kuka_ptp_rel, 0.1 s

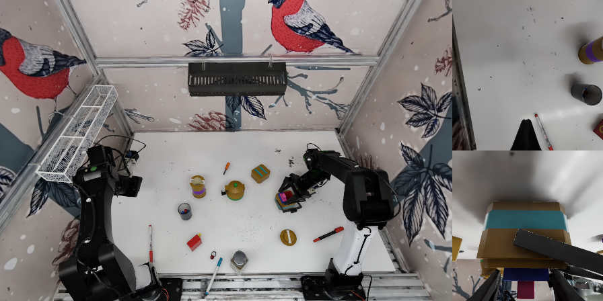R joints 2 113 77 -64 -39 74, 315 -188 62, -16 64 -75, -97 -25 0, 53. L joints 22 76 71 -63 14 29, 289 373 192, 41 -8 -91, -18 -98 0, 0. Camera -119 49 883, 64 0 -77, -1 -100 -1

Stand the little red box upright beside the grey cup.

R: PTP_REL {A1 -0.69, A2 -0.88, A3 3.07, A4 -5.38, A5 2.94, A6 -5.47}
R: GRIP(52.2)
L: PTP_REL {A1 -4.18, A2 0.11, A3 -0.65, A4 -3.76, A5 -2.37, A6 -11.82}
